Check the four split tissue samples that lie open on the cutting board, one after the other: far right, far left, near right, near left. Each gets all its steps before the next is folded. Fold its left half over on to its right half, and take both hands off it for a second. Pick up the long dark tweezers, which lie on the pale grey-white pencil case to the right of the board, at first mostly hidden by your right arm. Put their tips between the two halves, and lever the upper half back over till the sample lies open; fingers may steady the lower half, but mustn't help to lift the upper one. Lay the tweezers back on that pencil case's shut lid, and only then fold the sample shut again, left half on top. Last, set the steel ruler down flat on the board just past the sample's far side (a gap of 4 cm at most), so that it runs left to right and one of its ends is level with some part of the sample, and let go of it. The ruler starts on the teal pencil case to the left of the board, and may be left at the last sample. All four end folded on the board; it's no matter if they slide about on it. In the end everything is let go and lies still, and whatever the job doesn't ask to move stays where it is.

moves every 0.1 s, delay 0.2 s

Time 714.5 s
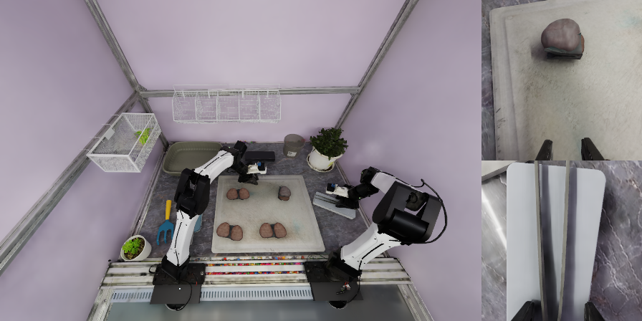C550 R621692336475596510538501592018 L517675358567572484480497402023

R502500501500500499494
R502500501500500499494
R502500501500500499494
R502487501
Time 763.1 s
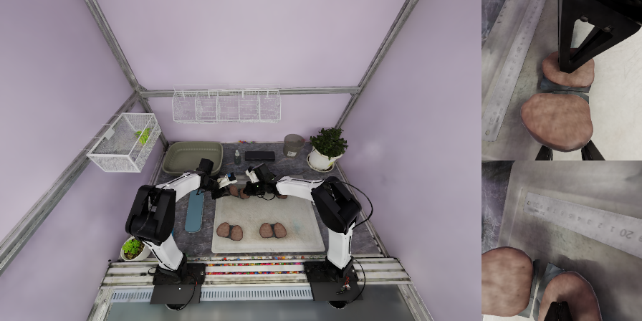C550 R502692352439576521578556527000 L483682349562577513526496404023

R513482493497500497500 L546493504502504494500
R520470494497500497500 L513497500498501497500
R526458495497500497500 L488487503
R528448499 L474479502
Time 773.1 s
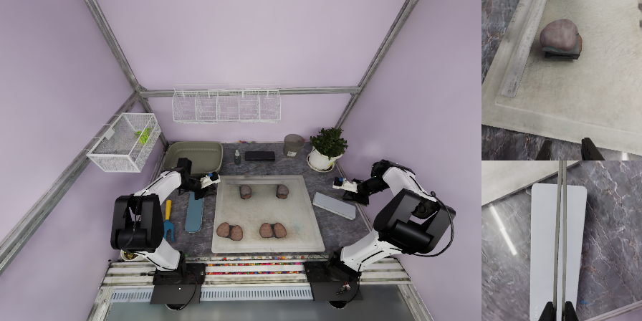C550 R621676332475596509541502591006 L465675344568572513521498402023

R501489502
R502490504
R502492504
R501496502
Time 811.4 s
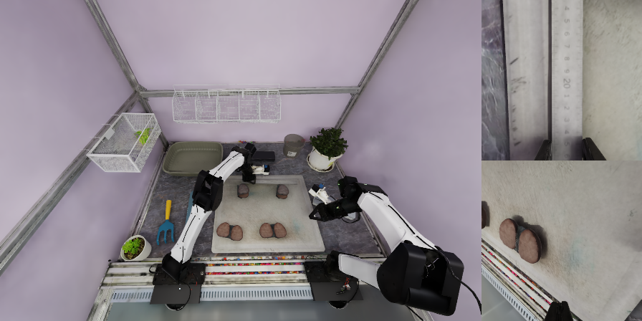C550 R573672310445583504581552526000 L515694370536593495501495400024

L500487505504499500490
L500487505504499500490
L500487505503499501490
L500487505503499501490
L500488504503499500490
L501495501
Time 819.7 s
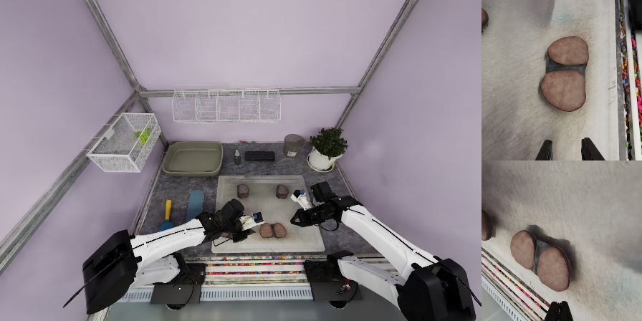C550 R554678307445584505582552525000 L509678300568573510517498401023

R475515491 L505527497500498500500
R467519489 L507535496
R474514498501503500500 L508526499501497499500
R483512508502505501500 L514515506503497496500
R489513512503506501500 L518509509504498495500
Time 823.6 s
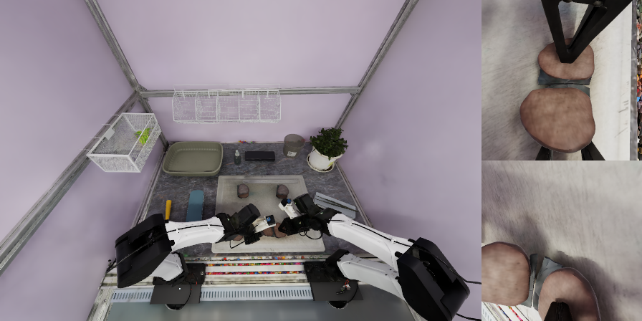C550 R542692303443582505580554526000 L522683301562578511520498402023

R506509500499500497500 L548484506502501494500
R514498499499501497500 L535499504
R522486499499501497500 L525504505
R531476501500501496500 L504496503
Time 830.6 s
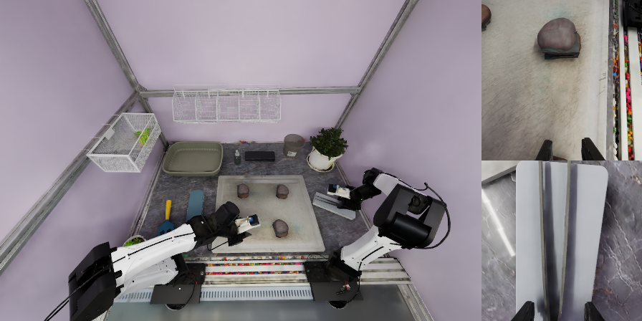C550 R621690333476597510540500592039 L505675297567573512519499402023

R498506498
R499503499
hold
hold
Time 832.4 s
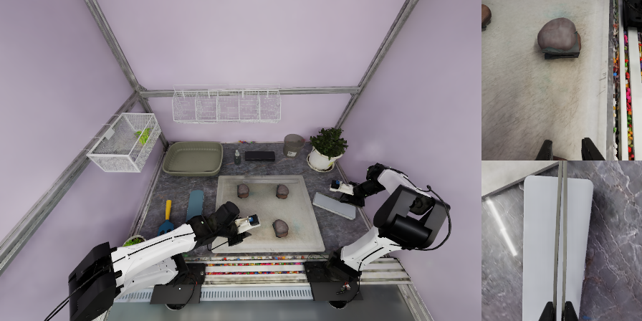C550 R622676335477597512540498592006 L505675297567573512519499402023

R495492491497500502495
R498492495
R500493497
R501493499
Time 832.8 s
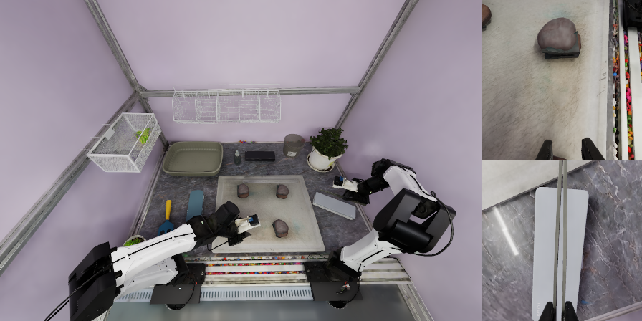C550 R621675333475596509540502592006 L505675297567573512519499402023

R502493501
R502494502
R502495502
R501497501
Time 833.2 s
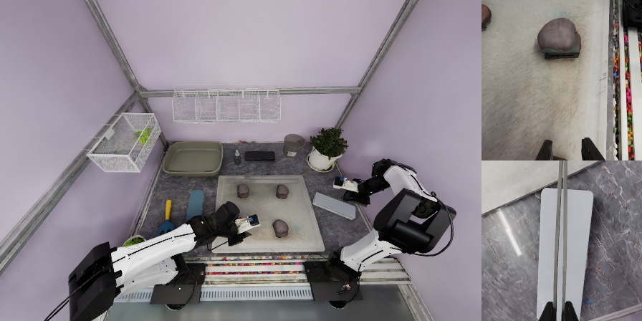C550 R621674333475596509540502592006 L505675297567573512519499402023

R501498501
hold
hold
hold
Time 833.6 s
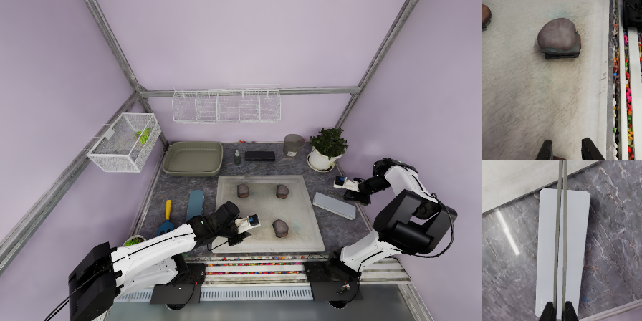C550 R621673333475596510540501592006 L505675297567573512519499402023

hold
R488503492500496499495
R475505483499493498495
R467508477499491497495
R463511476499489497495
R465513478499489496495
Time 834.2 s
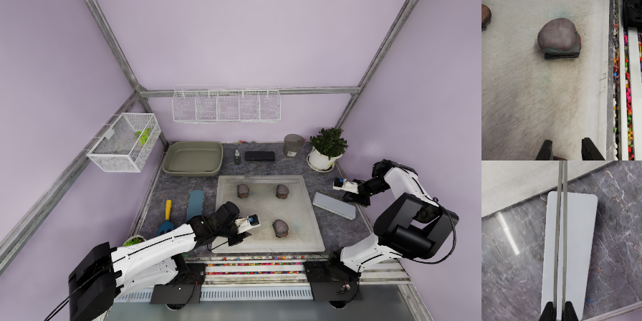C550 R614672327476597509535500594006 L505675297567573512519499402023

R468514479499490496495
R467514479499490496495
R467514478499490496495
R468514479498491496495
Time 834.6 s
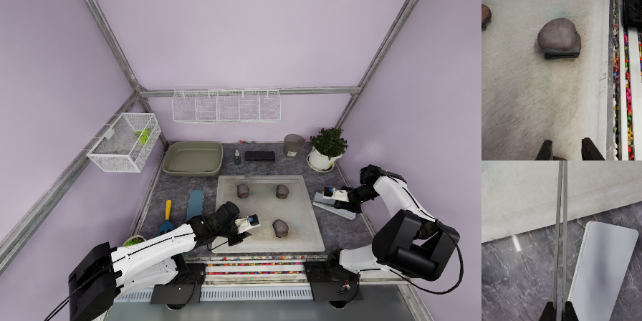C550 R604674321477597506524499597006 L505675297567573512519499402023

R468516478498492496495
R470518479498493495495
R472519479498494496495
R482515486498497496495
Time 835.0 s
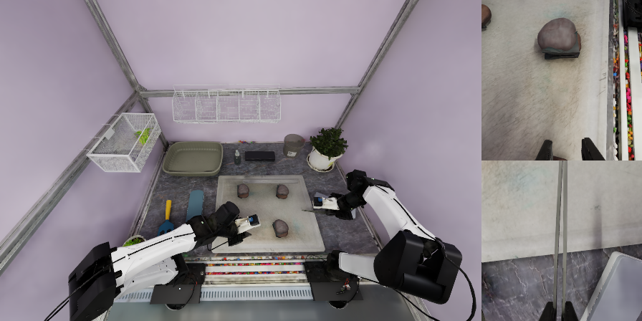C550 R592677314480598503512499599006 L505675297567573512519499402023

R488517491498499497495
R490519493498499497495
R490521492498499497495
R491518494
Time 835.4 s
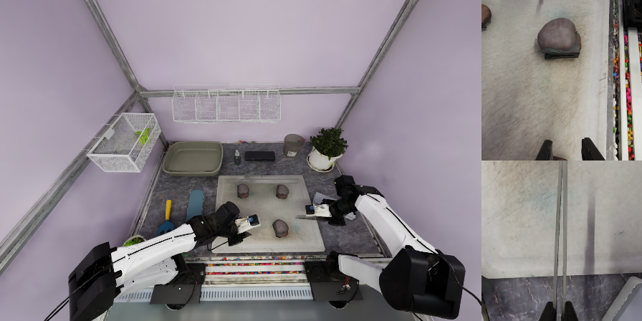C550 R586680310482598501506500600006 L505675297567573512519499402023

R494515496500500498495
R495514497
R495514496500499498495
R495514496
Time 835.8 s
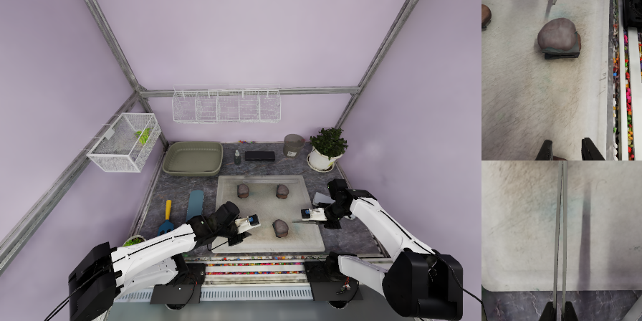C550 R583683308482598501504500600006 L505675297567573512519499402023

R495514496
R496512497
R498510498
R499508499
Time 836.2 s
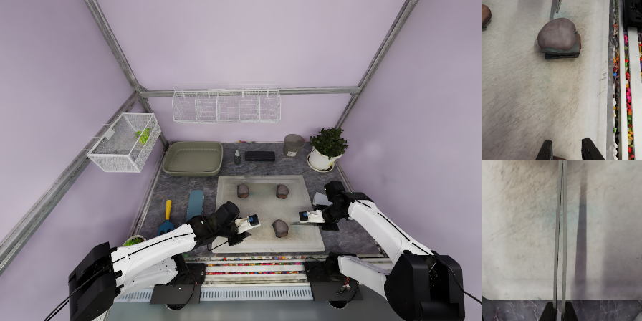C550 R581686307483598501503500600006 L505675297567573512519499402023

R500508499
R500508498
R500508497
R500506498
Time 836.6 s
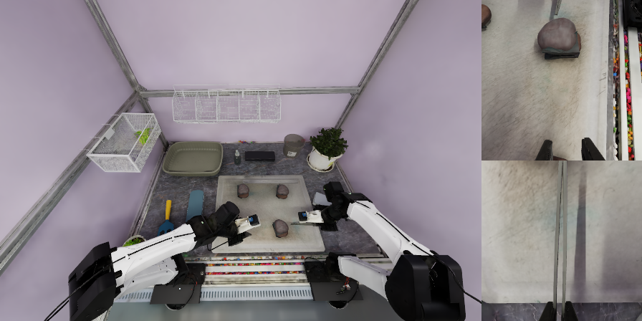C550 R581686307483599501503499600006 L505675297567573512519499402023

R500504500
R500502501
hold
R500502498
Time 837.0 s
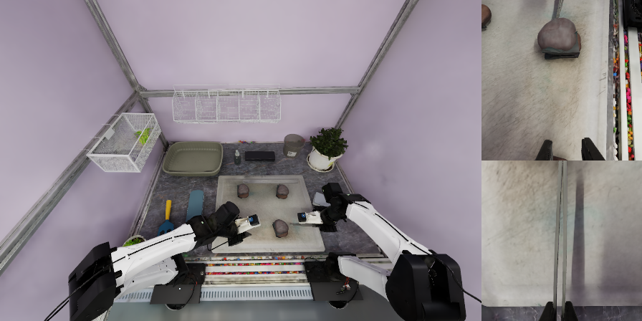C550 R581687307484599501504499600006 L505675297567573512519499402023

R500501498
hold
hold
hold
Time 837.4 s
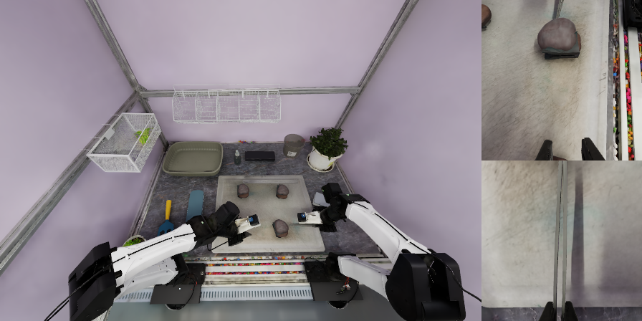C550 R581688307484599501504500600006 L505675297567573512519499402023

R494499499499499500495
R487499499
R482499499
R481499501
R481497503
R482496504501503500495
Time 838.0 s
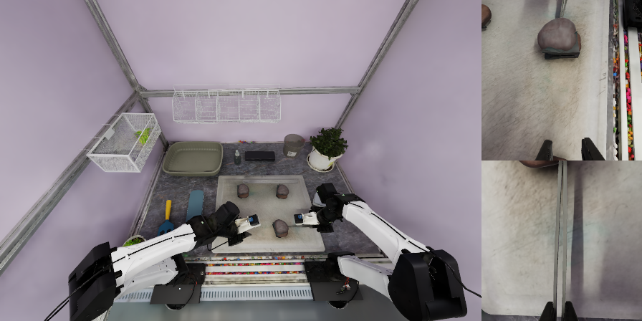C550 R576688305484599498500502600006 L505675297567573512519499402023

R483492506502504500495
R484488508502504500495
R486482509503504500495
R487479508502503501495
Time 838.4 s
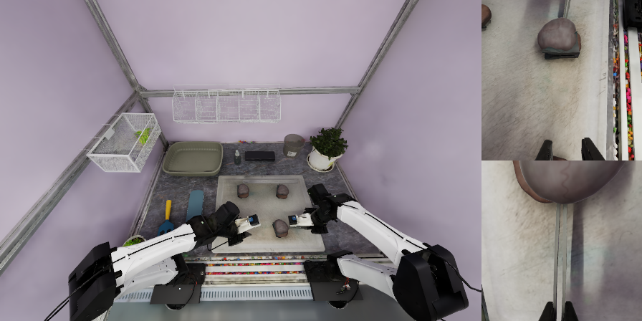C550 R571688304485599497500503600006 L505675297567573512519499402023

R484477505502503501495
R480477503501503502495
R476481500501503502495
R474484500501503502495
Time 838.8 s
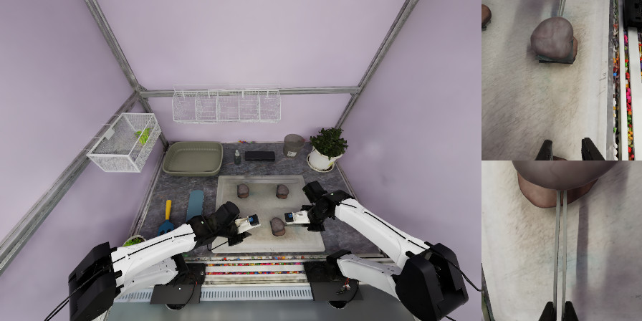C550 R565682306486599499500501600006 L505675297567573512519499402023

R472488499501503501495
R471490500500504501495
R472490502501505501495
R473489503501505501495
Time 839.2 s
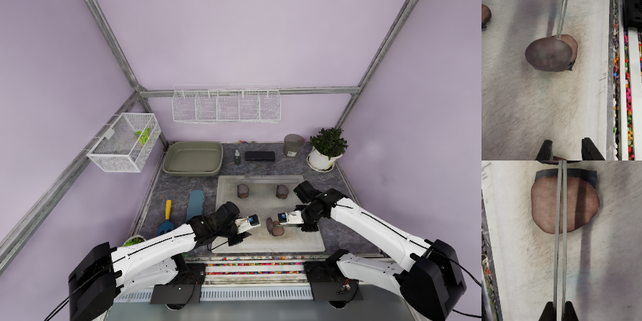C550 R557680304486599498499502600006 L505675297567573512519499402023

R495487511502507502495
R516485517503509503495
R532485520503510503495
R537486520503507504495
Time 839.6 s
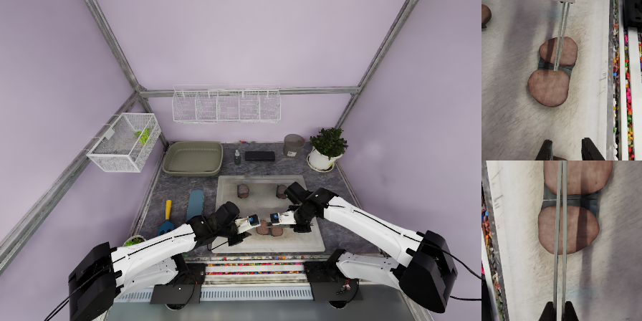C550 R554679305486599498504502600006 L505675297567573512519499402023

R537488518503503504495
R535490517502502504495
R534491517503501505495
R534492518503500505495
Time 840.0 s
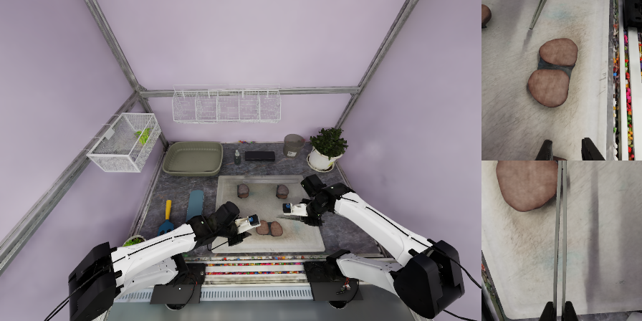C550 R570677311485599501518502598006 L505675297567573512519499402023

R534494519503500505495
R534495519503500505495
R535495520503500505495
R534494520504500505495
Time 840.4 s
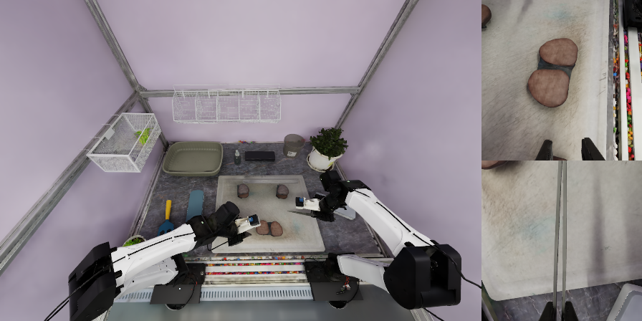C550 R583677316483599502525502597006 L505675297567573512519499402023

R535494521504501504495
R536495520504501504495
R536495521504502504495
R537496521504502504495
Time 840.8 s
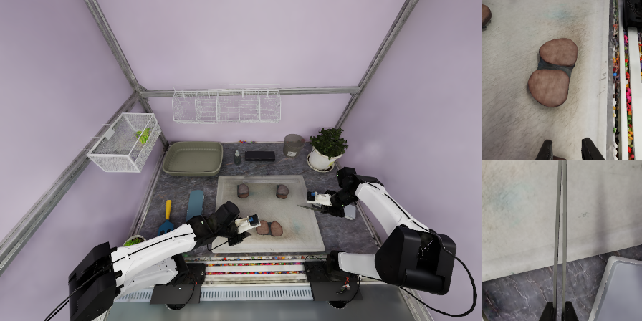C550 R594678320481598503530502595006 L505675297567573512519499402023

R536496521504502504495
R534496520504502504495
R524496515504501503495
R519496513504500503495
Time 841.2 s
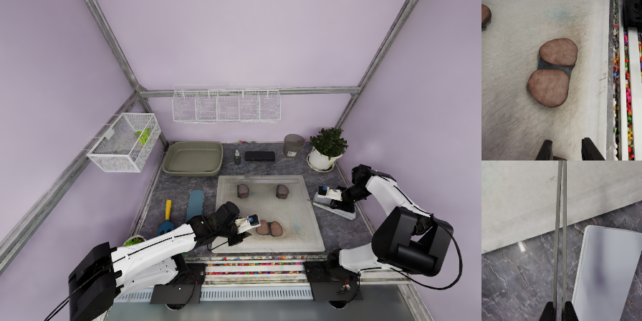C550 R608678326480598505536502593006 L505675297567573512519499402023

R517495511503500503495
R518495512503501503495
R516496510503502503495
R512496507502501503495
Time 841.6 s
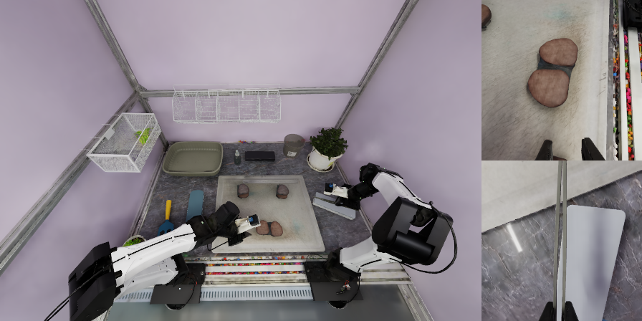C550 R614679329479598507537502593006 L505675297567573512519499402023

R509496507502501503495
R509495507502501503495
R508496506502501503495
R508496505502501503495
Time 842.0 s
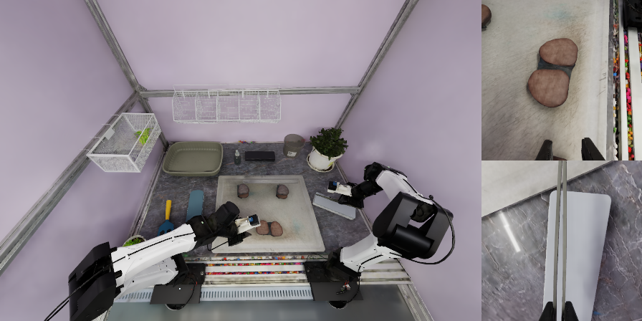C550 R617679331479597508539501592006 L505675297567573512519499402023

R507496504502501503495
R505495504502501503495
R503495503502500503495
R501495502502500503495
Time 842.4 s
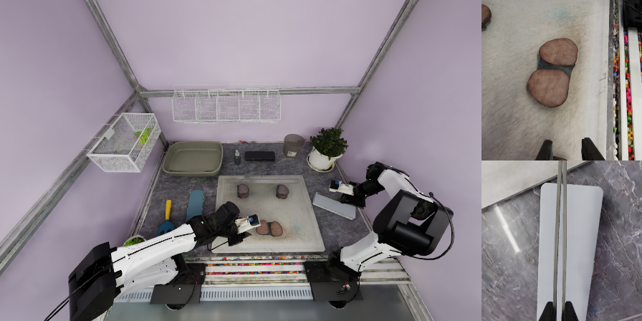C550 R620679332478597508540501592006 L505675297567573512519499402023

R500495502501500503495
R500495502
R500495502
R500496501
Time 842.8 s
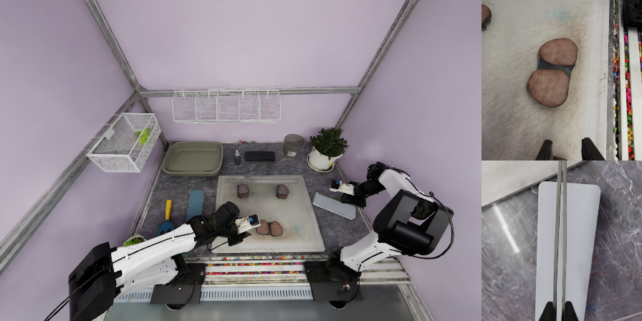C550 R620679332478597508540501592006 L505675297567573512519499402023

R499498500
hold
hold
hold
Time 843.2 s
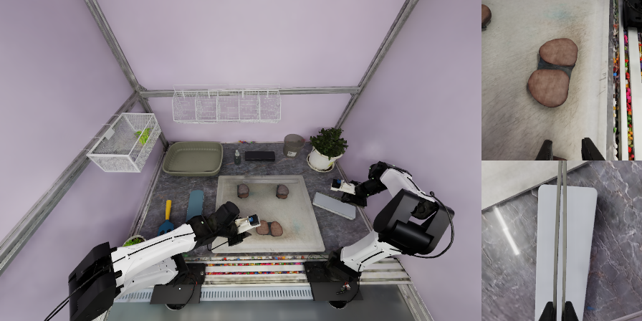C550 R620678332476597509540501592006 L505675297567573512519499402023

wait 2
R501515500
R501530500
R501532500
R501531500
R503525503503499498495
